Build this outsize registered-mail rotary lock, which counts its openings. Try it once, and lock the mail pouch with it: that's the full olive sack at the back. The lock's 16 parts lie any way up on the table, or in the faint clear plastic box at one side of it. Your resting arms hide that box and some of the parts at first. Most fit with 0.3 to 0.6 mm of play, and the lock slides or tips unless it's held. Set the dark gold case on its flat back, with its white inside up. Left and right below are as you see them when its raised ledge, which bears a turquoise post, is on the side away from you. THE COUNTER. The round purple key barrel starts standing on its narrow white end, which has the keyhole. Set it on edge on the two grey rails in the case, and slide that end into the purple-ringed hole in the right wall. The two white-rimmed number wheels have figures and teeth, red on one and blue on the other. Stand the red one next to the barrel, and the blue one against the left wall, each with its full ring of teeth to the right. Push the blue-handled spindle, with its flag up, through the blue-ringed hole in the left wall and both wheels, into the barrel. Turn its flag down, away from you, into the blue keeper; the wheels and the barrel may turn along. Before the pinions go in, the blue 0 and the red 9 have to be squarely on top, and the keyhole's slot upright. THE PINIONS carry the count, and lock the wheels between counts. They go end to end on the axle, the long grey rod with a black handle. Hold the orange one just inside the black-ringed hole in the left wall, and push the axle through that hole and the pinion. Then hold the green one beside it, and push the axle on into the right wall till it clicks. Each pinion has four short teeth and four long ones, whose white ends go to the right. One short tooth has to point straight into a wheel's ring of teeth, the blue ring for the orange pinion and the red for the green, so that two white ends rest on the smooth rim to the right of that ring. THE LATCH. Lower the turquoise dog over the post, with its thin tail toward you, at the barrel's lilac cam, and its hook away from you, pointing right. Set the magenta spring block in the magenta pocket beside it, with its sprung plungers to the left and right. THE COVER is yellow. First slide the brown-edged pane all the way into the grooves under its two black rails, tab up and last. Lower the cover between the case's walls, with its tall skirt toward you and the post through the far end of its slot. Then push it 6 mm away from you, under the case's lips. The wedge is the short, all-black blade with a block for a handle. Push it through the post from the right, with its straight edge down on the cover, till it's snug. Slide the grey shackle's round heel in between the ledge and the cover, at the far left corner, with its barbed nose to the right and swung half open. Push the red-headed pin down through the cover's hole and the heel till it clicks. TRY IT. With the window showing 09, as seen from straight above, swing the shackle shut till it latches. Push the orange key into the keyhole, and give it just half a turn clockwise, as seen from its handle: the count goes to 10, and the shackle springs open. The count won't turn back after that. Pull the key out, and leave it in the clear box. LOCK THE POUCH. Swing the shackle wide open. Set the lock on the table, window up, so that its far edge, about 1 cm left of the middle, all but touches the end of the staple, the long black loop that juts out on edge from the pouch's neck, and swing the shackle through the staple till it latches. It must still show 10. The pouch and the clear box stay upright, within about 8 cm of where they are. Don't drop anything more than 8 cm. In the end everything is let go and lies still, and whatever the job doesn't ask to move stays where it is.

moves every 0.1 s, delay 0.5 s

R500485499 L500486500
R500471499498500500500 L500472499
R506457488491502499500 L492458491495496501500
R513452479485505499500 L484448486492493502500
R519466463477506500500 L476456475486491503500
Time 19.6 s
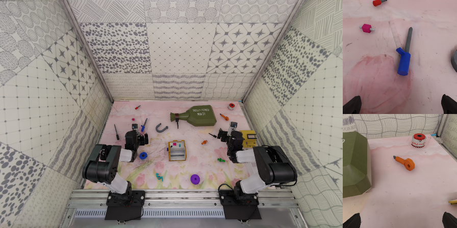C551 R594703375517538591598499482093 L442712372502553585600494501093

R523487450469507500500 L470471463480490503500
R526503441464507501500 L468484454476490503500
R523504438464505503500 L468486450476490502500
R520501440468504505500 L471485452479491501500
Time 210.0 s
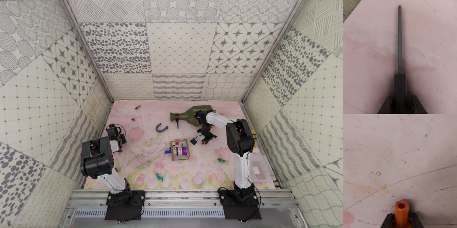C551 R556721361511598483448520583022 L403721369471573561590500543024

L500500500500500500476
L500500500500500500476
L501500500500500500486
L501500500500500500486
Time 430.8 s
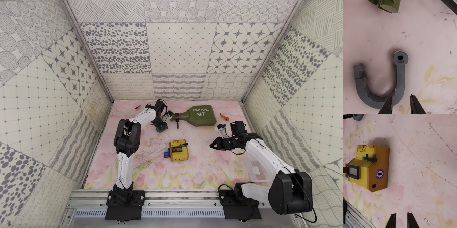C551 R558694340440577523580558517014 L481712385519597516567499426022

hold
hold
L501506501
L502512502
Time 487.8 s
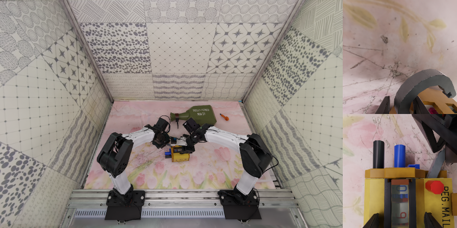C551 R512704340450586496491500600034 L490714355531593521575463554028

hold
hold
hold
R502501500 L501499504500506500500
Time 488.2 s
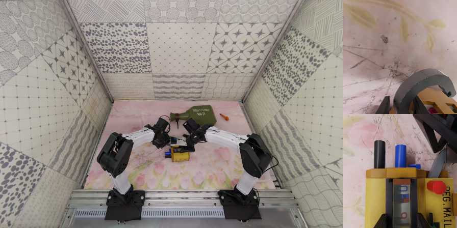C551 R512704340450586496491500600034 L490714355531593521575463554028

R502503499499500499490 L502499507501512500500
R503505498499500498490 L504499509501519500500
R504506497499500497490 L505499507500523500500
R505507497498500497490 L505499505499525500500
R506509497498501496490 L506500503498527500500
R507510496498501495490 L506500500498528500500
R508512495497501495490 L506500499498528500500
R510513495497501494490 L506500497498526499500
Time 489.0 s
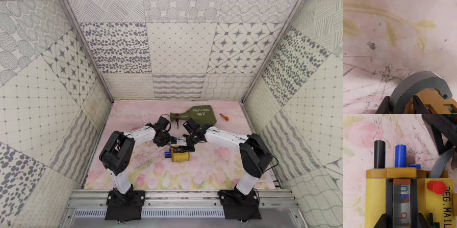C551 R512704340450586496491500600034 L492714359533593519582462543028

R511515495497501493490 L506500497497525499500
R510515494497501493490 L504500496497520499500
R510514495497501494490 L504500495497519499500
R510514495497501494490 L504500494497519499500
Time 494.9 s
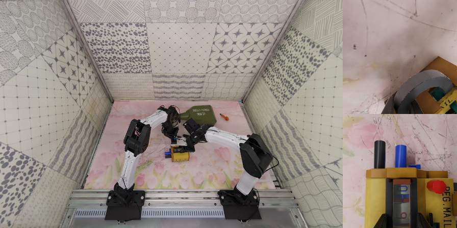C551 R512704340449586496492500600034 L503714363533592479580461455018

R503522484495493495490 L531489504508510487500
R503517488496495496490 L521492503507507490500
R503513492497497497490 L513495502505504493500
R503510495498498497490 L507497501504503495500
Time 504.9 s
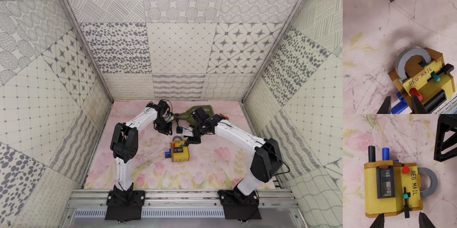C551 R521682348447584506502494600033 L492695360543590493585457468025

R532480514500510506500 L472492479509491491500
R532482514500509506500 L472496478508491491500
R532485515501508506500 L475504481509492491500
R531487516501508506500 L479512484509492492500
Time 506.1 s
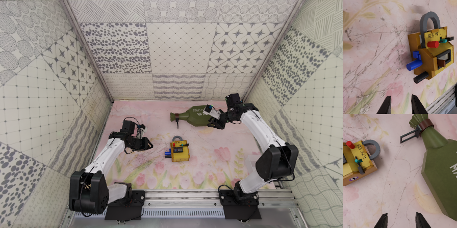C551 R557672369446580528543497590033 L467693339559578523581443486025

R528505526503508505500 L500503498
R529507527504508505500 L500502498
R528509526504508505500
R528510527504508505500
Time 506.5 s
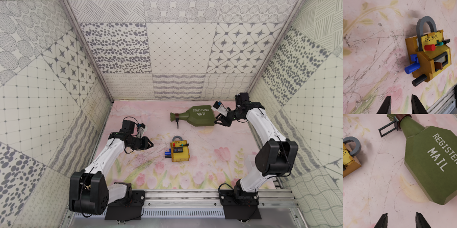C551 R570675377447578534553499585033 L468692341560576524580443483025

R528510528504509506500
R528512528504509506500
R528514528504509506500
R527515528504509505500
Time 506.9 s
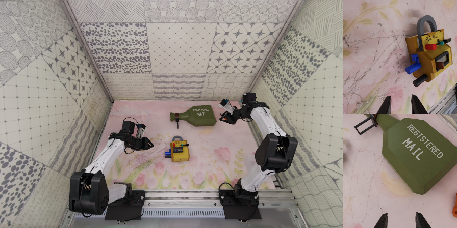C551 R581678384449576541561499579033 L468693340560576524580443482025

R526517527504510505500
R525519526505510505500
R525521526505510505500
R522528523504509505500
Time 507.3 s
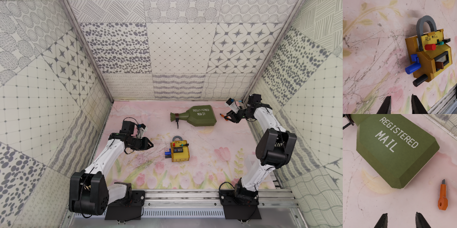C551 R592684392452574547569499572033 L468693340560576524580443482025

R519536520503509505500
R515537516502508505500
R510527512502506505500
R506522510503505504500
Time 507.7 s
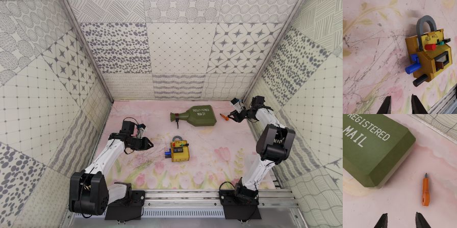C551 R602690400456571556577498564033 L468693340560576524580443482025

R503520507503504503500
R501522505502504503500
R500522503500503503500
R500520502500503503500
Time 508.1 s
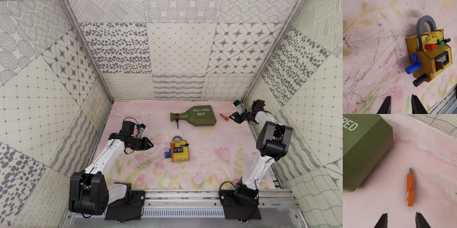C551 R608701404459569560582499557033 L468693340560576524580443482025

R500517502500503503500
R501516501500502503500
R501516500499502503500
R500517499499502502500
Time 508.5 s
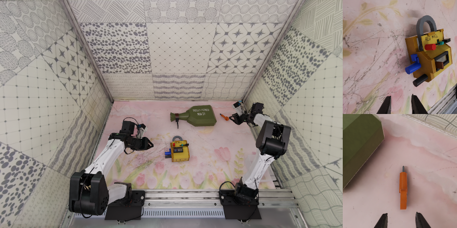C551 R610706406461567563584498554033 L468693340560576524580443482025

R499516499499502502500
R498514498499502502500
R498511499
R498509498
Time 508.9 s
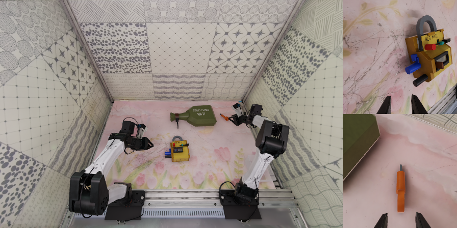C551 R611709407462566565585498553033 L468693340560576524580443482025

R497509498
R497509497
R497510497498501502500
R497509497
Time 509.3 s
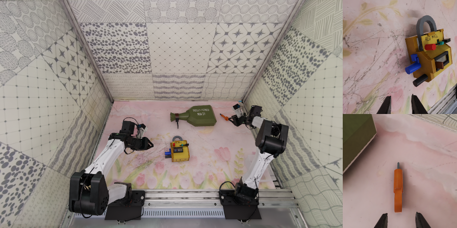C551 R611711407462565566586498552033 L468693340560576524580443482025

R498506498
R498502500
hold
hold
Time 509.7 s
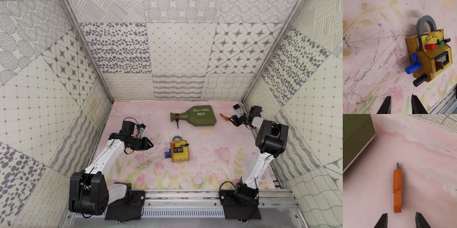C551 R611712407462565566586499551033 L468693340560576524580443482025

hold
R496504505500499500500
R493507509
R492509511500498500500
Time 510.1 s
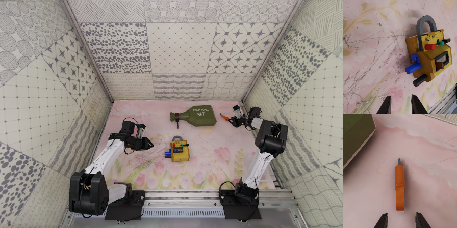C551 R611713407462565565586500550033 L468693340560576524580443482025

R491505513
R494498513502498498500
R497495513503499498500
R499496513503500498500
R498499512
R498500511
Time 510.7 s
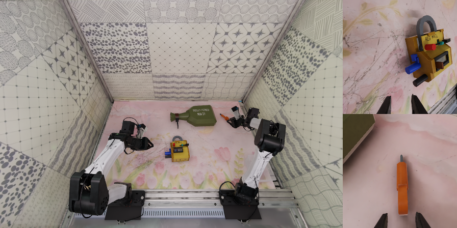C551 R608718408460567563586503551033 L468693340560576524580443482025

R498498510
R499497511
R500495510
R500494509
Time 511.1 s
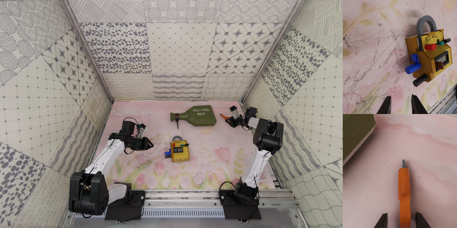C551 R607719410460566563585502552033 L468693340560576524580443482025

R500494507
R500494507
R500494507
R500495505
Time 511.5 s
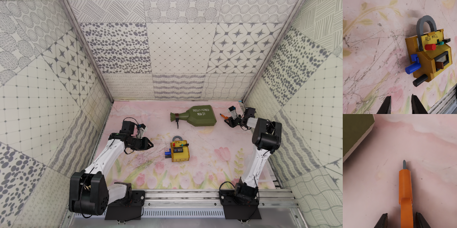C551 R606720411460566563585502552033 L468693340560576524580443482025

R500497503
hold
hold
hold
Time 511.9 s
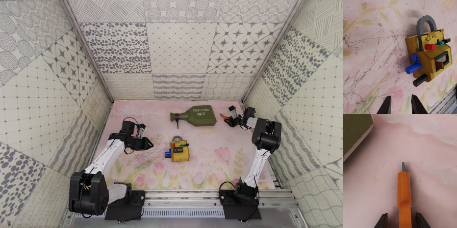C551 R606720412460566564586501552033 L468693340560576524580443482025

hold
R500500499499500500468
R500500499499500500468
R500500499499500500489
R499501498499500501492
R499501498499500501492
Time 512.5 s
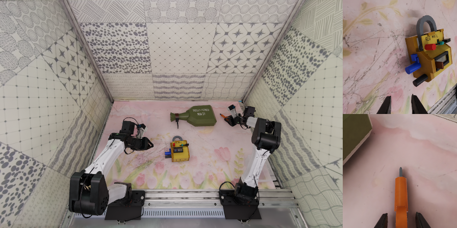C551 R606719413461566565586500552033 L468693340560576524580443482025

R500501499499500500492
hold
hold
hold
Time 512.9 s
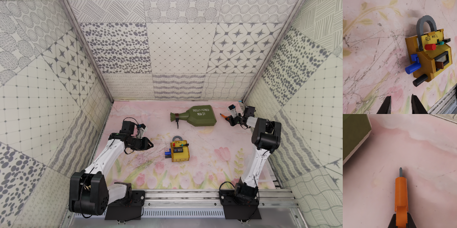C551 R607719413461566565586500552010 L468693340560576524580443482025

hold
R500496500 L504498499505504504510
R500491500 L508496499510509508510
R501476500 L511495499514513512506
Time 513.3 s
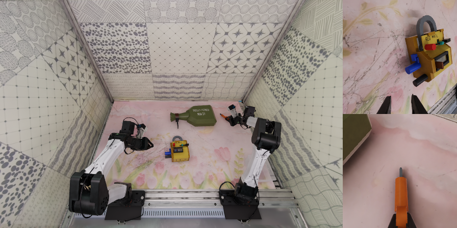C551 R607719413461566564586500552010 L468693340560576524580443482025

R501462500 L511495500517515514500
R500448499501499501492 L508495504517513514500
R498437497502498502492 L505494507518511513500
R497431495502497504492 L504493508517510511500
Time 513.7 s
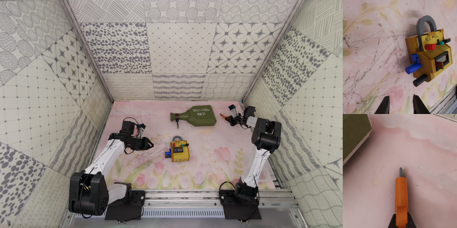C551 R607719413461566564586501552010 L469692340559577525581445479033

R490433489501496506492 L504493509517510511500
R481440483499494508492 L505493508516510510500
R475445478497493510492 L506493508516510510500
R480456482498494508492 L504493509514507508500
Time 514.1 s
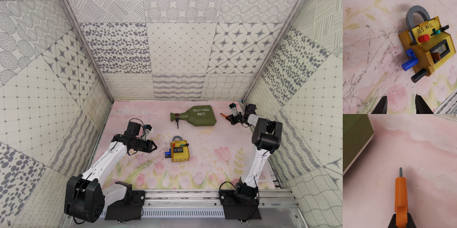C551 R607712413460568561586504551010 L473691337554580525581457460034

R476456480498493509492 L505492510514507507500
R472455477498493509492 L505492510515507508500
R468450474498492510492 L507491509516508508500
R474454479500494508492 L505492509514506506500
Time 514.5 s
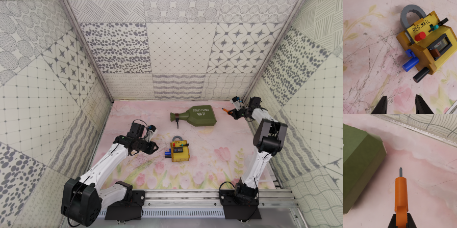C551 R604697411455568559584509554010 L475690337550582529579470447034

R473454478500494509492 L505492509514506507500
R471456475499494510492 L506494509515507507500
R466456471497493511492 L508493507516509508500
R472460477499494509492 L505493508514506506500
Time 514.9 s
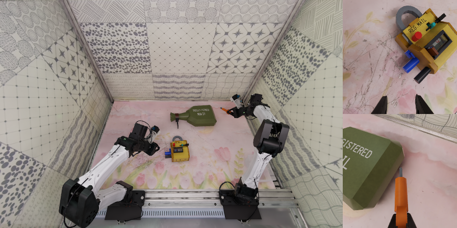C551 R598690406447568552580519556010 L477689336547582533576481438034

R471459476499495509492 L505492509514506506500
R470460473498495510492 L506492509515506507500
R465459468496494511492 L509492508516508508500
R472463474498495509492 L507492508514506506500
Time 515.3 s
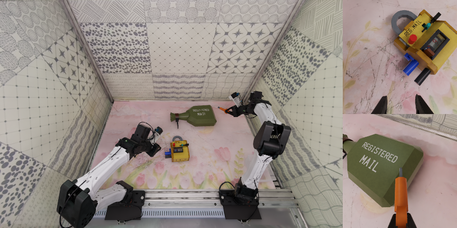C551 R591683401440566546576527559010 L479688336545581537572491431034

R471464473497495509492 L506492509515505506500
R470465472497495509492 L507491509516506506500
R464464467495494511492 L509490508517507507500
R471466473498495509492 L507490510514505505500
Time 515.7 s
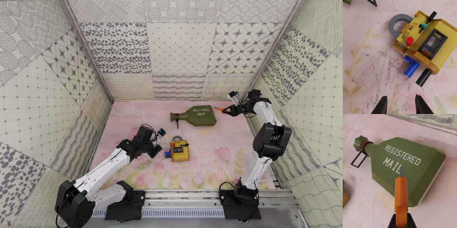C551 R582676395434564539571535561010 L481687336544580541566503425034

R471468471497495509492 L507490510515505505500
R470470469495496510492 L507490510516505505500
R464470465493495511492 L510489508517507506500
R470473470495496509492 L508489509515505504500
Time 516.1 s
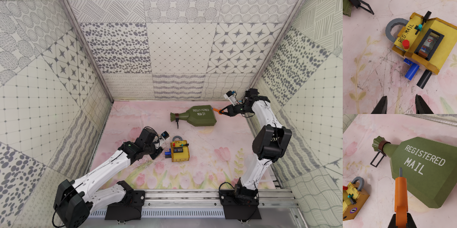C551 R574671389429562532565543562010 L484687335542578545559514420034

R471477469494496509492 L508488509515504504500
R470479467492496510492 L509488509516505505500
R465480463490495511492 L511487507518506505500
R472481469493495509492 L508488509515504504500
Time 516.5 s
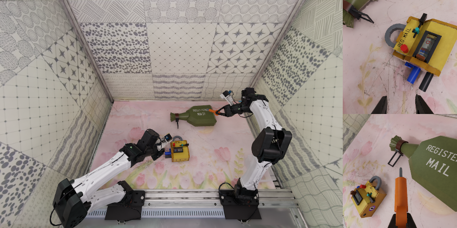C551 R565665382424559525560550562010 L486686335542576550552525418034

R472481469493495509492 L508487509516504504500
R471482468492496509492 L510486509517504504500
R466482463490495510492 L512486507518506504500
R472483469493496509492 L509487508515504503500
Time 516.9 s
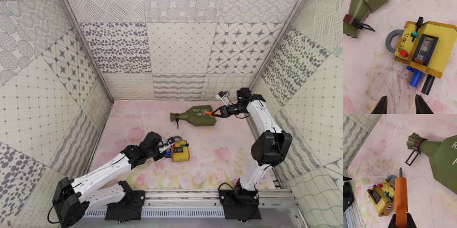C551 R556662375419557517554559560010 L488685335542573554544537418034

R473484470492496509492 L509485509516503502500
R472487470491496509492 L511484509517504503500
R467488466490495509492 L513484507519505503500
R473487473493496508492 L510485508516503502500
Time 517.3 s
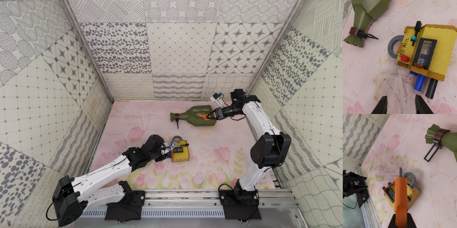C551 R546661367416554507548567557010 L491684334542569559535548419034

R474488474493496509492 L510484508516502502500
R474491474492496509492 L511482508517503502500
R469495469490495510492 L513482507519504502500
R475493475493495508492 L510485507515502501500
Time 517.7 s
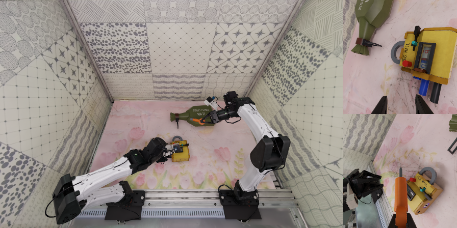C551 R537660359414550497542575551010 L494683334543564564527558423034

R477497478493496509492 L511484507516502501500
R478502480493496509492 L513482507518502501500
R477510477491495509492 L514483506518503502500
R480504481494495508492 L511485506515501501500
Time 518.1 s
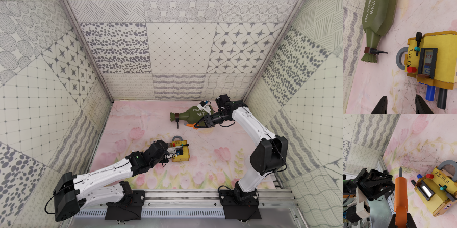C551 R528662351412546487537582544010 L496681334544558568519568429034

R487503488496496508492 L510485507514500501500
R493505494497498507492 L510487507513500501500
R495511495497498506492 L509489506512500501500
R496512495496498505492 L508490506511500500500
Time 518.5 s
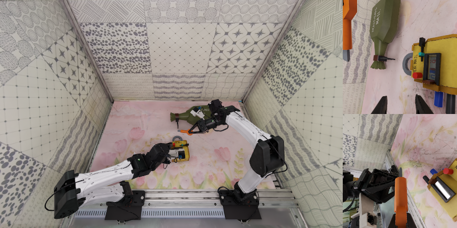C551 R520667344412542478532587536010 L499679333547551572512577437034

R495510496497497505492 L507489505510499499500
R495507495498497505492 L507490505508499499500
R496506495498498505492 L507490505507499499500
R497506494498498505492 L506491505507499499500
